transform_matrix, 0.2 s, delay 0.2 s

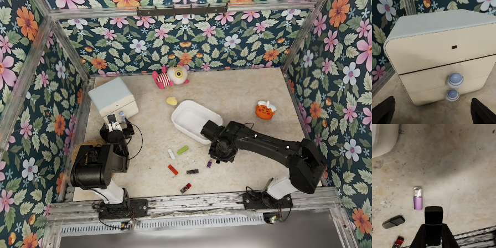R 175 -113 87, 2 3 -100, -38 -92 -4, 16. L 371 351 101, 93 29 -23, 28 -96 -8, 92. Camera -151 41 994, 49 -2 -87, -6 -100 -1
right matrix: 0.923 -0.383 0.025 0.175 -0.384 -0.923 0.033 -0.113 0.010 -0.040 -0.999 0.087; gripper: 0.016
left matrix: 0.242 0.279 0.929 0.371 -0.013 -0.957 0.291 0.351 0.970 -0.082 -0.228 0.101; gripper: 0.092

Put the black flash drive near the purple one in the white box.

right matrix: 0.897 -0.441 0.037 0.231 -0.440 -0.898 -0.031 -0.101 0.046 0.012 -0.999 0.120; gripper: 0.000
